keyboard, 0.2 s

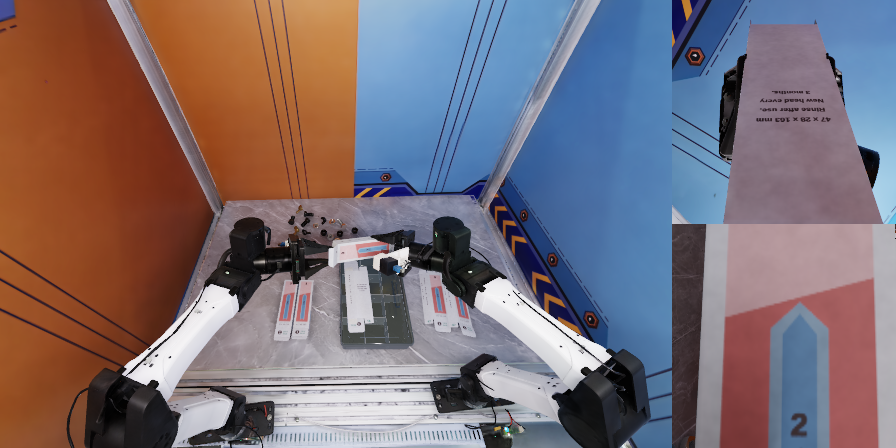R 83 560 429, -85 25 46, 5 -83 55, 48. L -34 530 383, 96 16 22, 2 -84 55, 27. Camera 847, -2 74 67, 100 3 0

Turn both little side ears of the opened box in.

R> w1 x12 L> d3 f1 w2 x1
